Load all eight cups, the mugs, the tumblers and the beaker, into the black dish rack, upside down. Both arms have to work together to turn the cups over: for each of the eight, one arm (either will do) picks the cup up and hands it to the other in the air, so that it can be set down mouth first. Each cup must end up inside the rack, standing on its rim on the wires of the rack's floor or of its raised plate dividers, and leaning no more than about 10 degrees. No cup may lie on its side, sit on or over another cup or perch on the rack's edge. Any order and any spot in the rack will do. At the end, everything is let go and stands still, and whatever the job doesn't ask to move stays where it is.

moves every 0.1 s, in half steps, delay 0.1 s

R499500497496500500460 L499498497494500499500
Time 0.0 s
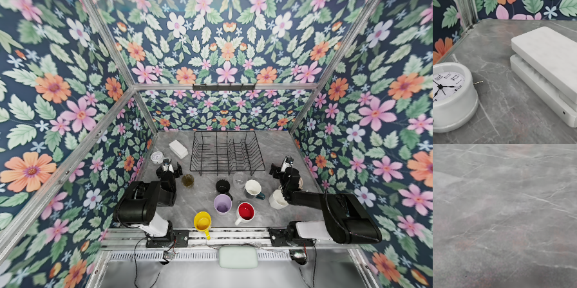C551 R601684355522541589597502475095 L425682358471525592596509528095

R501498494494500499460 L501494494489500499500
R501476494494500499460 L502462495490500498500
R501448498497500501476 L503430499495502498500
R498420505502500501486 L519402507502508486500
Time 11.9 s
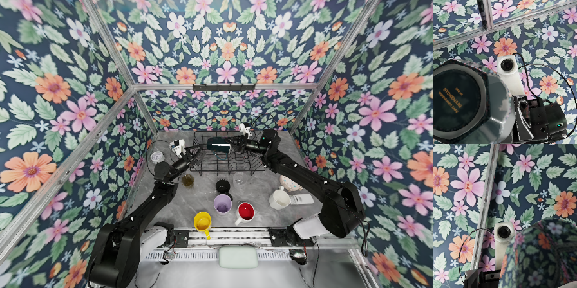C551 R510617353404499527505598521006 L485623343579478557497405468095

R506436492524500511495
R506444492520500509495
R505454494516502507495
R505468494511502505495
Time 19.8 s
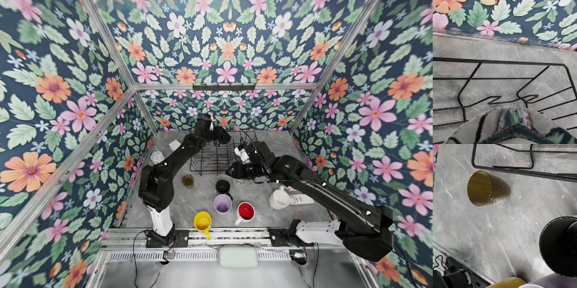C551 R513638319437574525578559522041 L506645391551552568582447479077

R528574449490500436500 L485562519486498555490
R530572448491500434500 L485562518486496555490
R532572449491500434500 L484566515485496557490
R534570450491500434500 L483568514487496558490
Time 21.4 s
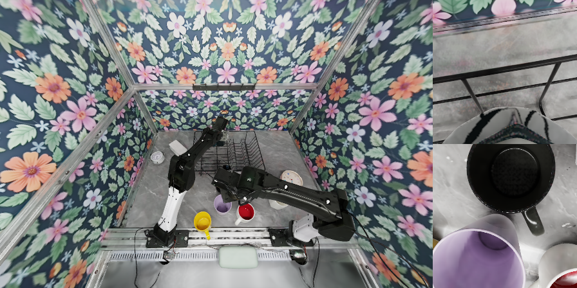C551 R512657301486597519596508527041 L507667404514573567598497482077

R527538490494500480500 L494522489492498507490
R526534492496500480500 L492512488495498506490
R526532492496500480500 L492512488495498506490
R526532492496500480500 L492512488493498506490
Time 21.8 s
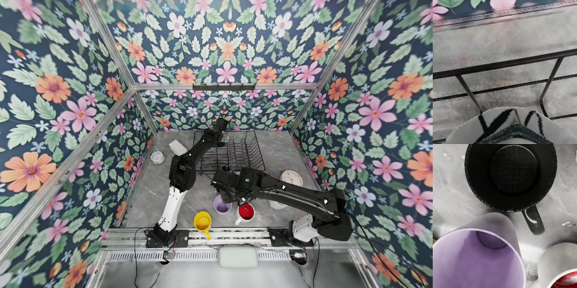C551 R512657301487597519596508527041 L507668404514573567598497482077

R526532492496500480500 L491514487492498507490
R523528493495502482500 L491516485492498507490
R519520493497500488500 L491514487493498506490
R513508495497500492500 L493512490494500504490
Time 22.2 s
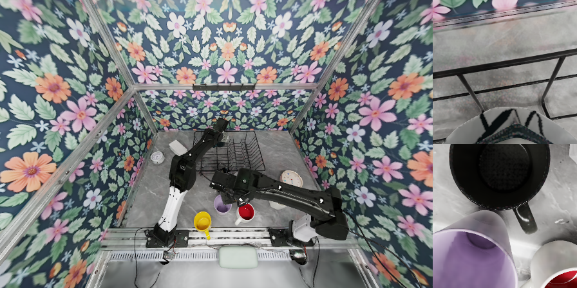C551 R514661301492598518596503527041 L507668404513573567598499483077

R509502495 L494510493
R505498498 L496508494
L497506497
L496504498
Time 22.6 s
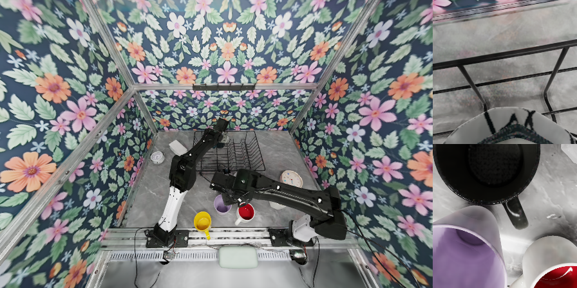C551 R516662300495598517596500527041 L507669403512575565599500483077

R497496501
R497496501
R497496501
R497496501 L500494500
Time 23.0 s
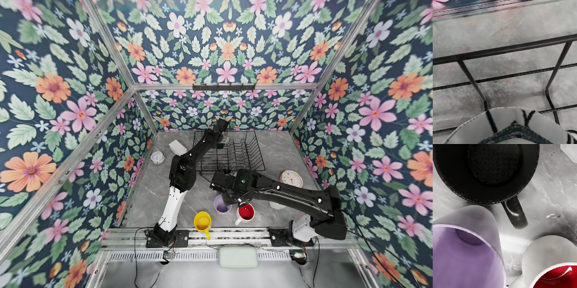C551 R516662300495598517596500527041 L506670403511576564599500483077

R497496501 L502494501
R497496501 L502494501
R497496501 L502494501
R497496501 L502494501
R497496501 L502494501
L502494501
L502494501
L502494501
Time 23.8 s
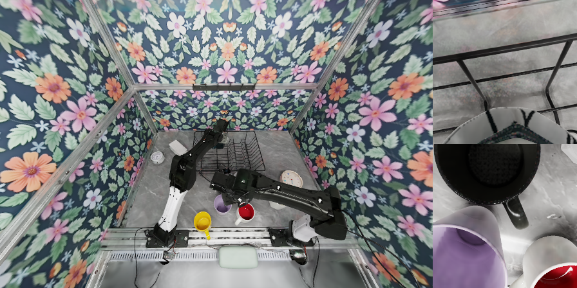C551 R516661300495598517596500527041 L506670403511576564598500483077

L502494501
R494514499501502503500 L511504509504500495490
R487528499502502505500 L519514520506498492490
R486550498 L521528525506498492490
R489570495 L520546529503498493490
R493568497 L516554523
R492560498 L512556517
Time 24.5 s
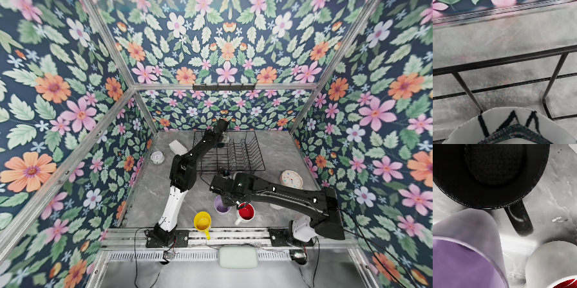C551 R516669299496599517596499526041 L508671405513574566598499483077

R491542500504500506500 L510542511
R491530500502500505500 L508532510499498497490
R494520499502500505483 L507528508
R499518497501500503483 L507528508
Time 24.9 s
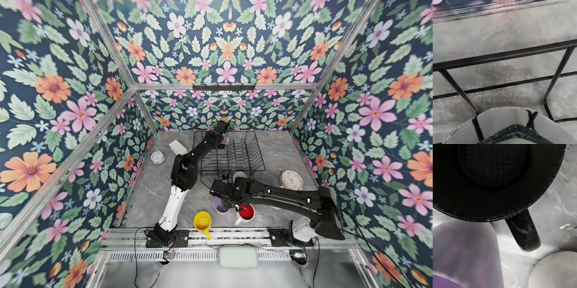C551 R515676299495598517596500526034 L508675405513574566598499482077

R503514497502500501466 L507524508499498497517
R503510497502500501475 L507524508499498497517
R502508496502500501493 L507524508499498497515
R503508497500500500495 L502532501
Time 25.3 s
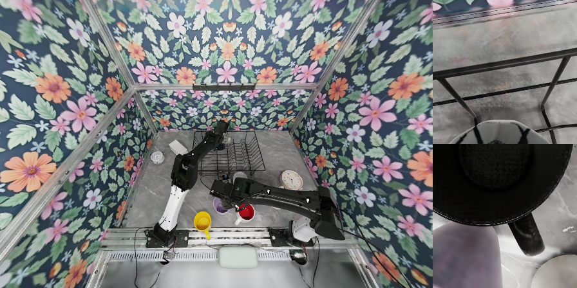C551 R515676299495598517596500526005 L509673407514571569598497482093

R503508497500500500495 L498538495492498503500
R503508497500500500495 L497538492491498505500
R515488491499500497495 L493508477489498504500
R525468485499502493496 L488478464489500506500
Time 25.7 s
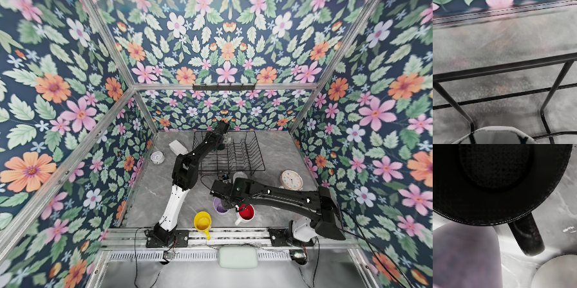C551 R515676299494598517596501526005 L509676407513573567599497484093

R523422478501500498496 L487428448489500504500
R521378474502500505496 L487380437493502501500
R497344492510500527495 L483336422498502486500
R498380499509500524496 L486346434503500484500
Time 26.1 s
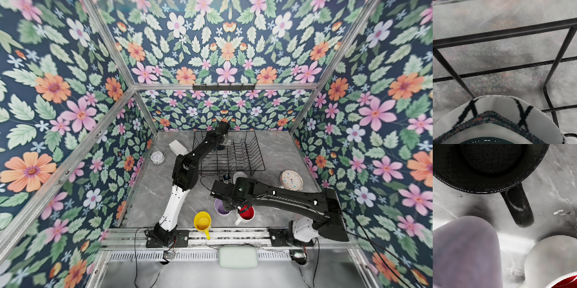C551 R516667297494598517596501527005 L508674402511577562599498484093

R495392506509502528496 L479348425502500477500
R480428515508502526496 L477390421494502475500
R457438527510502531496 L473428411485504475500
R441442532514500537496 L473434411484504473500
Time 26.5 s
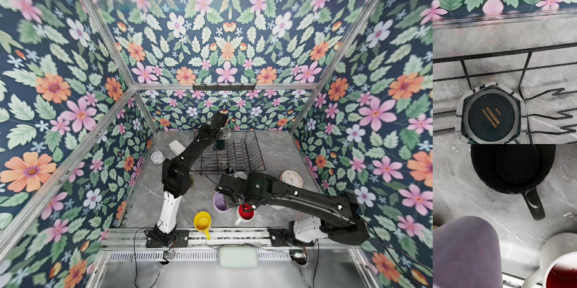C551 R514653297481596522595513528005 L507652394521573565598487484093

R446448532513500534496 L477446430488502479500
R432454537513500539496 L473440430491500476500
R419462542514500542496 L469440424490502473500
R404468546514500546496 L464438411490502469500
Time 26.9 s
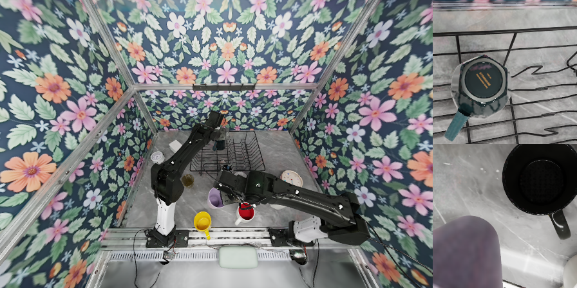C551 R507650300471592526594522527005 L505645384529574561596475484093

R419476538512498536496 L471438429495502473500
R418488540512498536496 L473436428495502472500
R415496542511496538496 L475442425496502470500
R408504548512496541496 L469450413493504466500
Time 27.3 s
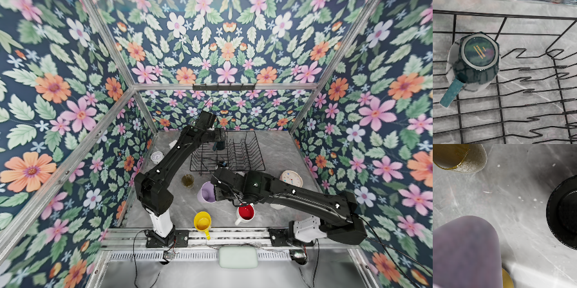C551 R498649305457585531590535528005 L501637375538571559592463486093

R419496542510496535496 L475452429495502472500
R422490541510496540496 L477442430499504469500
R426486541511494543496 L479446425498504466500
R429490545510492546496 L473454411494504464500
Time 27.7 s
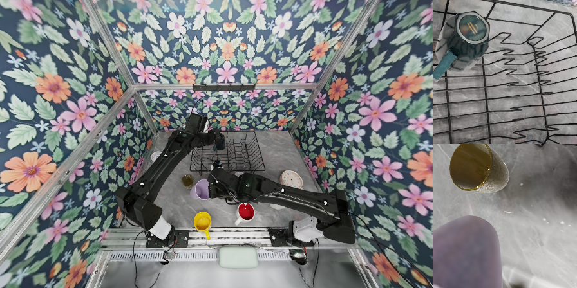C551 R490655310447578533585545529005 L496631363548567557585449489093

R439480538510492540496 L478456428498504471500
R448472538511492543496 L480452427500504467500
R458468538512492545496 L479458425498504466500
R470472541511490549496 L475464411495504463500
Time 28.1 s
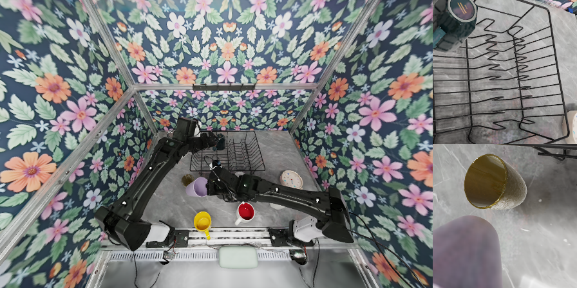C551 R487659314439572533579553529005 L492626354556561556578438490093

R473456534511492543496 L483464431498504471500
R475426530514490551496 L485462427501506470500
R479406528516490556496 L484466424500506467500
R490408526517488558496 L476474412495506463500
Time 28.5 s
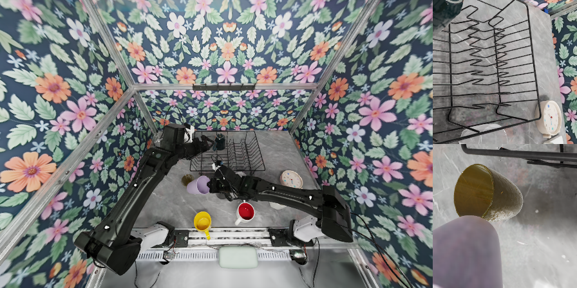C551 R488664318432566532574562528005 L488622344564554555568427492093

R501408531516490560496 L476466403497506459500
R505406528516488560496 L481462401499506458500
R503400523516486560496 L484468405499508460500
R509390519519486564496 L486476406498508457500
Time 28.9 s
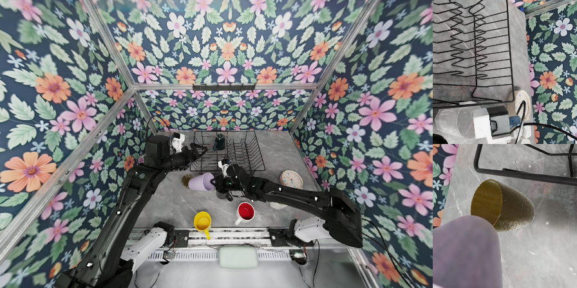C551 R493663322422554532562573529005 L483618331571542556554416494093

R514384517520486566496 L485482407496508456500
R514386513520486562496 L490486416496508461500
R525376512520484566496 L493488413498510457500
R535368510522482572496 L495494410498510451500
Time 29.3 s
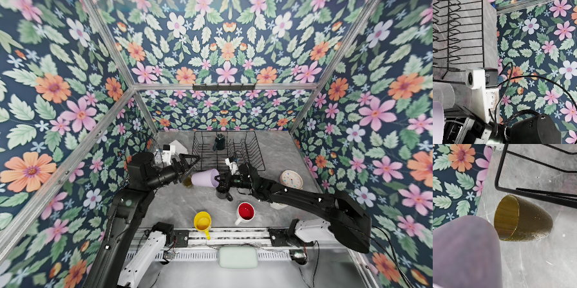C551 R498658325411535531544585530005 L479614316578525557534406495093

R529380504522484558496 L498502433498510462500
R535376501524484559496 L503514451498512462500
R541374497526482558496 L504524467500514462500
R541388492525484551496 L504536473499510469500
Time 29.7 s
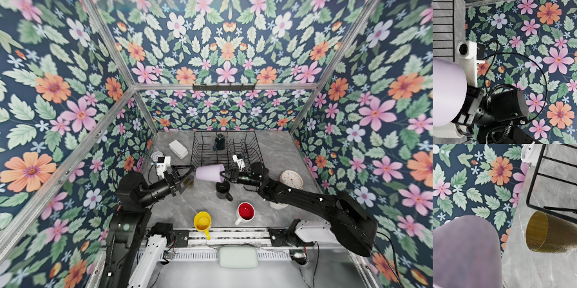C551 R505652327406517530526592530005 L478617309582512556516401497093

R538402498523488541496 L507528485502510477500
R527412493522490534496 L510514498507508481500
R523424493522492528496 L509524509505506485500
R523432497520494523496 L507526508506504487500
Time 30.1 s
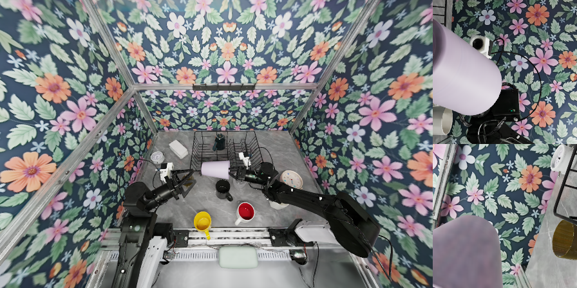C551 R511646329404502528512594531005 L478625309584503554503400501093

R517438497519496520496 L504510502509504491500
R511442494521496516496 L508504502509502495500
R506448492520496514496 L511502501508504497500
R505450494520496514496 L514510502
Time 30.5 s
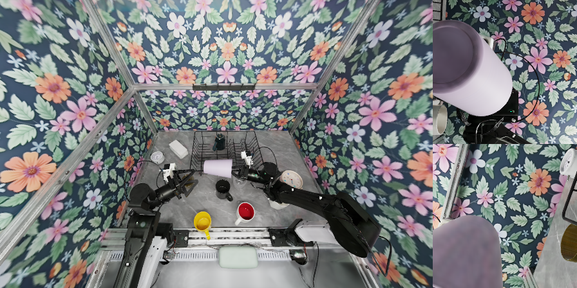C551 R512645329404499528508594532005 L479625310586499552499400500093

R505450494518496513496 L511518509500500500500
R504452495519498511496 L510522511497500501500
R504458495517498510496 L509520513
R503466497514498508496 L506518511
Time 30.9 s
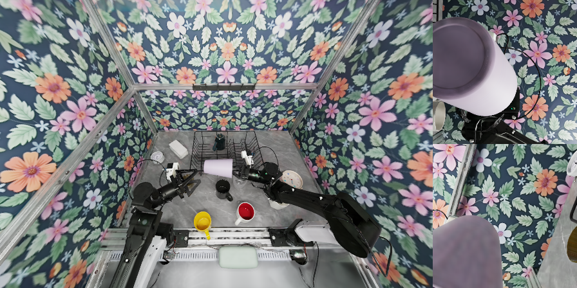C551 R513642329404496527506594535005 L481626311586499550499400501093

R503476499511500505496 L504516506
R499486502505500502496 L501514503
R499492502 L500512500
R499496502 L498512499
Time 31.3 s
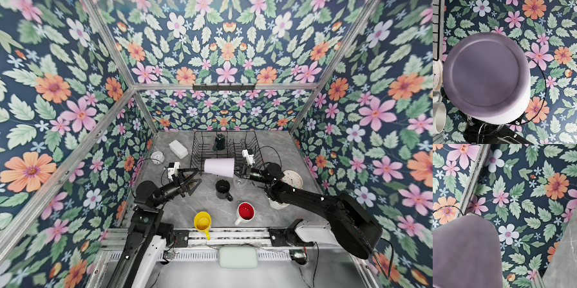C551 R513639328404492525503592539005 L482627312586500551499400502093

L498512499
R498498504 L498512499
L499508497
hold
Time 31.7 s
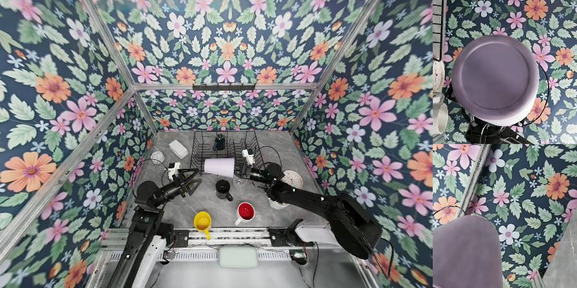C551 R513639328404492525502592540005 L482629312586500551499400503093

L499496497
hold
hold
R499504502
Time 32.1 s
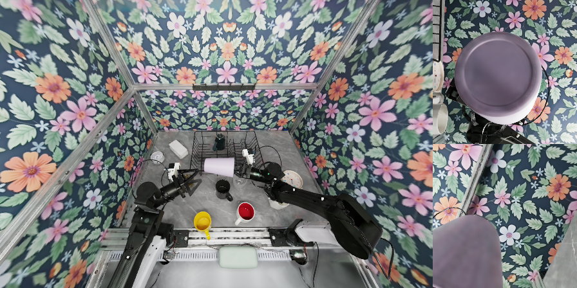C551 R513638328404491525502591540005 L482628312586499551499400501093

hold
R499504502
R499504502
R500504500
R500504500
R500506500
R500506500
R500504500
R500506500
R500504500
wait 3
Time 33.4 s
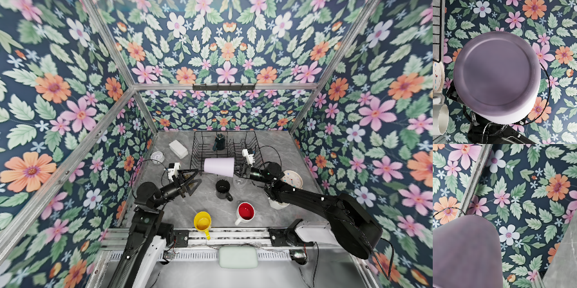C551 R513638328404492525503592540005 L482628312586499551499400500093

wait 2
L508500506502502496500
L518498515504506491500
L531502528502506490500
L540500538501504489500
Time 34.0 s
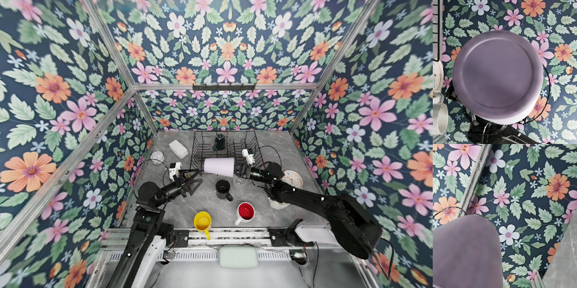C551 R513638328404492525503592540005 L484630313587498548498400500093

L543490541503500493500
L536482541506496492500
L526476534508494493500
L522470530510494493500
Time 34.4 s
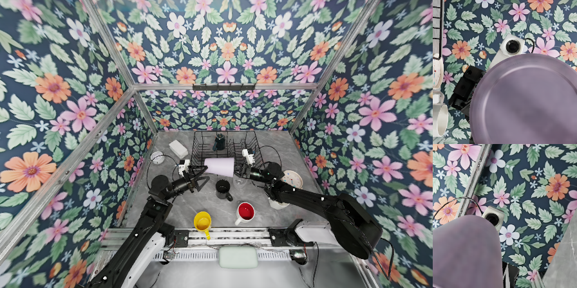C551 R513638328404492525503592540005 L491634318589499546497400504093

L517466525510496493500
L516462523510498493500
L515462520507498494500
L511464514507498494500
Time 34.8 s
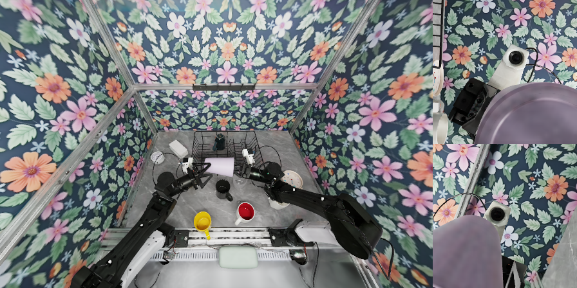C551 R513638329404492526503592540005 L494635322588499547497400504093

L510466511506500496500
L511468514504500495500
L513470515504500495500
L512472512504500495500
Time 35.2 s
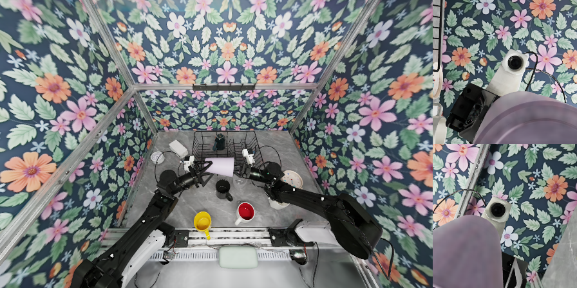C551 R513639329404492526503592539005 L496634324588500547497400504093

L509472509504500495500
L506474505
L505474504
L505474504
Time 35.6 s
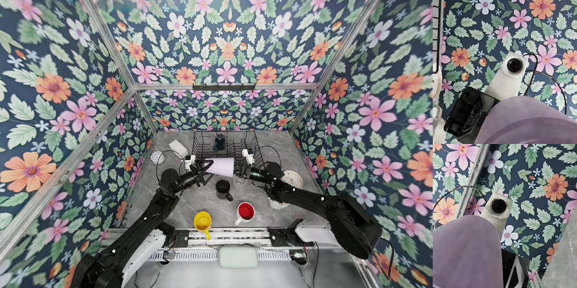C551 R513639329404492526503592539005 L496634325588499547497400504093

L505474504
L503474503
L504474502
L502480501
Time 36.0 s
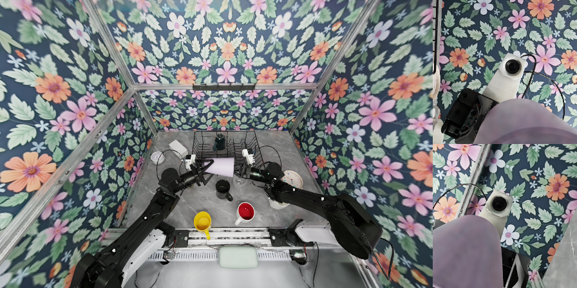C551 R513638328404492525503592540005 L497633325588499547497400503093

L500488500
hold
hold
hold
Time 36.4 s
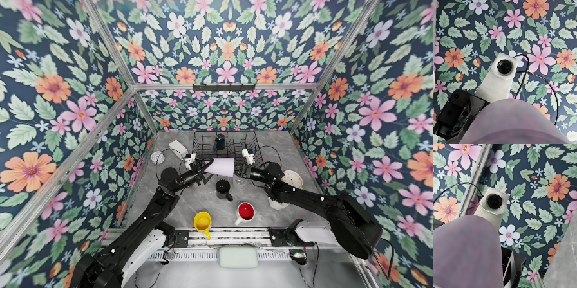C551 R513638328404491525502591540005 L497631325588497547496400503093

hold
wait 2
L500500500500502500460
L501500498500502500460
L501500498500502500460
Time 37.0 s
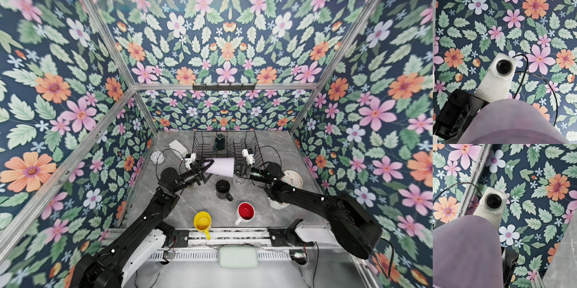C551 R513638328404492525503592540005 L497631325588497547495400503069

L500500500500500500460
L500500500500500500460
L500500500500500500460
R499502502500500500538
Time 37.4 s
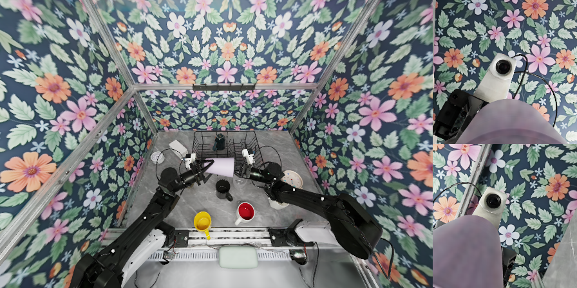C551 R513638328404492525503592540005 L497631325588497547495400503069

R499502502500500500538
R499502502500500500524
hold
hold
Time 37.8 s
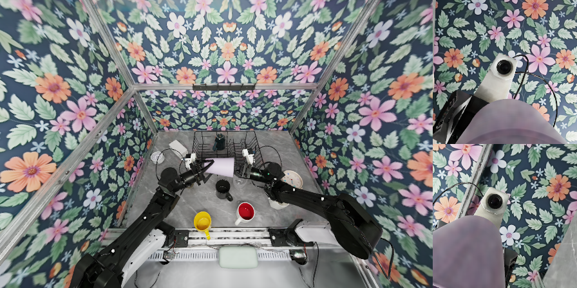C551 R513638328404491525502591541042 L497631325588497547495400503069

R499504502
R529504494498498499500
R557506486496494498500
R577510485497494497500 L501508512500500509490
R577508480501492494500 L501516522502498521490
R549526479505488480500 L499520541503496532490
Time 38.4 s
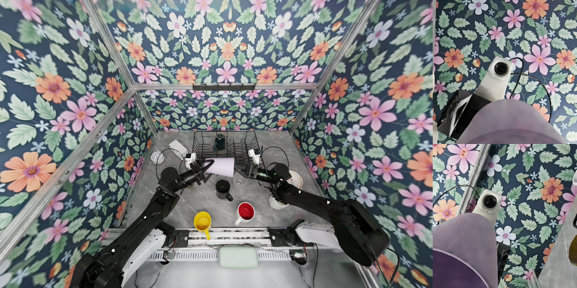C551 R523639329404492527504591540042 L497631326588498547497400503069

R528548478504484467500 L496526553504496539490
R503562479507482457500 L495530559504496544490
R489564486508484453500 L493536558503496547490
R483558490511484452500 L490538555504498548490
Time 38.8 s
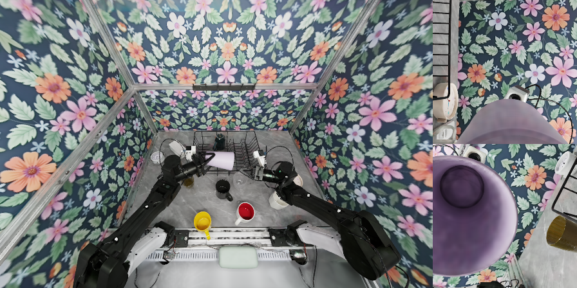C551 R527644327403506523516587546042 L497631337585513551515401500069

R482558487512482450500 L485536557504498548490
R481558480511480448500 L480538559504498550490
R483562479509480447500 L478540558502498549490
R488566479506480443500 L477538555502498549490
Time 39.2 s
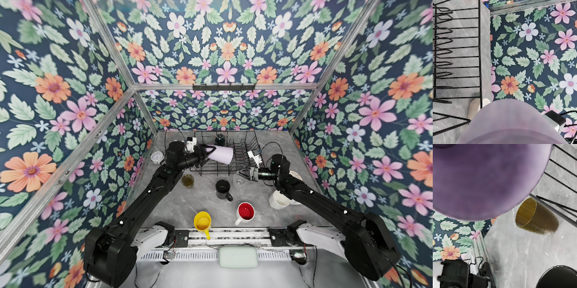C551 R524648327404522518528578555042 L496632347581526552532405497069

R493568477504480443500 L475540555501498551490
R499562478504478443500 L473540554501500551490
R505556476504478443500 L470538552501500551490
R512552475504476443500 L466540550499500550490
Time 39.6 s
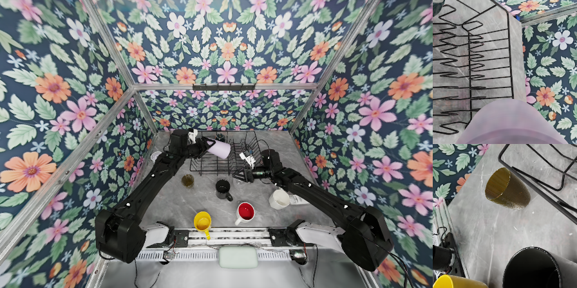C551 R521654326411544511541565564042 L494633357574541554552415494069

R515548472504474443500 L464540550498500552490
R520544472502474442500 L464540550498502552490
R522540471502474444500 L462540549496502551490
R528536469500474443500 L460542545496502551490
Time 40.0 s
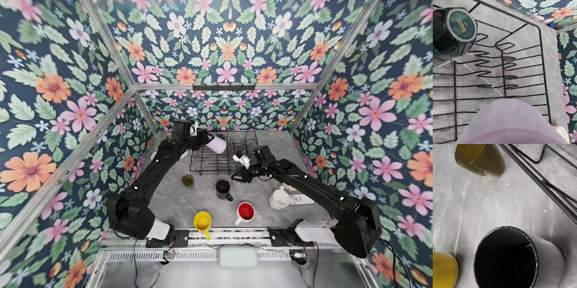C551 R520659325426567506548547574042 L490634370562555556570430492069

R532534468500474443500 L458542544496504551490
R536532470500472443500 L459544543495504550490
R537530471498472442500 L458542544494504552490
R542528471498472442500 L459546543494504552490
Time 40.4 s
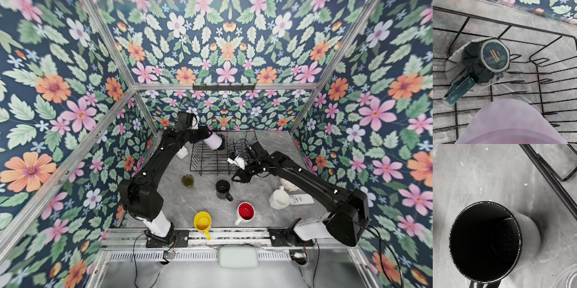C551 R522661324444583502548530583042 L486636380550565557583446489069

R542524471496472441500 L458546540494504552490
R546522471496472441500 L457550537492504551490
R548520471495472443500 L458552538492504551490
R551520470495474443500 L460556539491504553490
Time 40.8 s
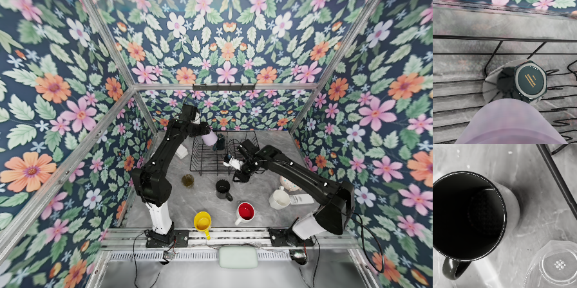C551 R523663324462593501543516589042 L483639389537572558592463487069

R550520472494474442500 L464560536492504551490
R544514472492480455500 L470554517490504542490
R540514474492484459500 L476554509488504536490
R540514474491486463500 L481546507489504533490
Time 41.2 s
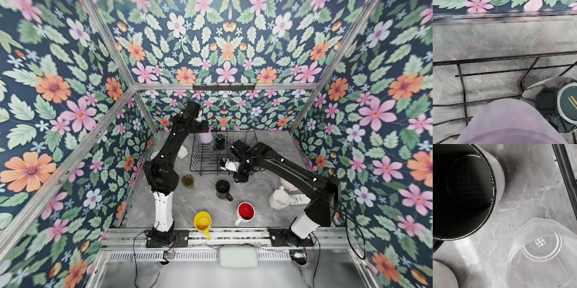C551 R526665324482598501535505594042 L479644397524577559597480486069

R532512477492486465500 L487542509491504529490
R531512477490486469500 L491546505490504526490
R529508476489490475500 L493542497490504522490
R527510475489494480494 L494538495489502519490
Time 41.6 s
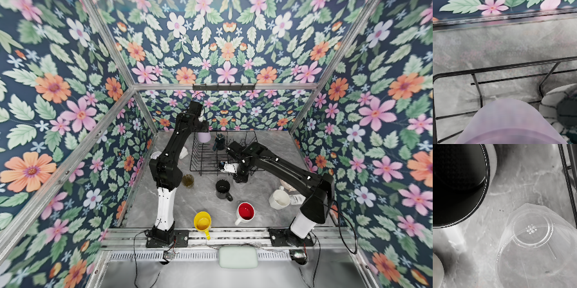C551 R528667325494600503529499596042 L478647401516579559598491485069

R523514473489494482494 L496532494491502516490
R520520472488496483500 L499532497492502514490
R520526472486496483500 L500536496492502514490
R520530472486496483500 L501536498492502514490
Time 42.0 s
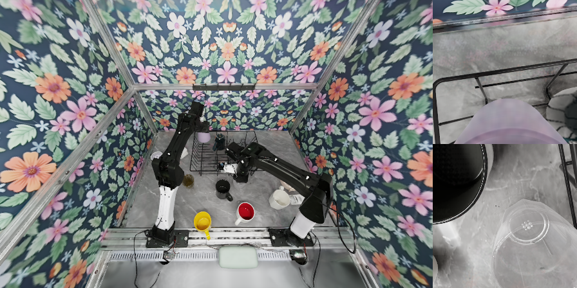C551 R528667325496600504528497596036 L478648403514580559599494484069

R520528472485496484500 L500532496492502514490
R520524472485496484500 L499528493491502511490
R519516473486498487500 L495524487491502511490
R519516473486498487500 L495524487490502508490
